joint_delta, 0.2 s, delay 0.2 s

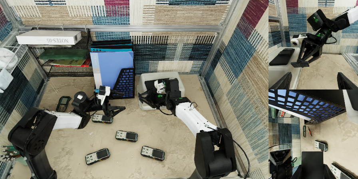R joints 14 96 69 -12 -41 49, 409 -86 202, 40 78 -48, -3 -51 -86, 34. L joints -22 104 48 69 58 -11, 350 12 242, 17 -98 11, -99 -17 2, 75. Camera -101 -67 879, 64 3 -77, 6 -100 1

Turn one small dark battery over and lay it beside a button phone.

R521449305925441790493 L500500500500500500501
